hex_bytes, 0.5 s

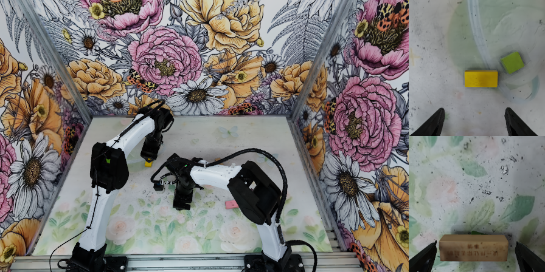R -96 846 386, -28 96 1, 2 -1 100, 93. L -236 797 570, -27 96 3, 10 0 100, 72. Camera 884, 0 76 65, 100 0 0

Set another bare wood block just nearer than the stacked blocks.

80080080080080080000E800800800800800800373
